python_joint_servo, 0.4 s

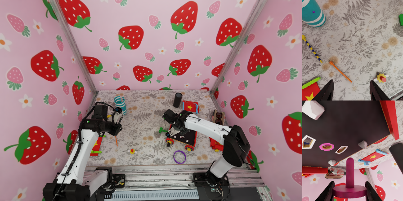R joints 44 95 72 -64 37 -75, 290 -171 132, 45 -40 -80, 84 49 22, 46. L joints -3 62 60 -59 13 24, 253 256 190, 45 -26 -86, -49 -87 0, 53. Camera -132 66 863, 67 -2 -74, -2 -100 1
right.servo_j([0.770, 1.660, 1.261, -1.109, 0.653, -1.306])
right.gripper.move(0.046)
left.servo_j([-0.049, 1.086, 1.048, -1.032, 0.234, 0.413])
left.gripper.move(0.053)

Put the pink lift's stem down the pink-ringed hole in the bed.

right.servo_j([0.852, 1.603, 1.168, -1.103, 0.761, -1.507])
right.gripper.move(0.000)
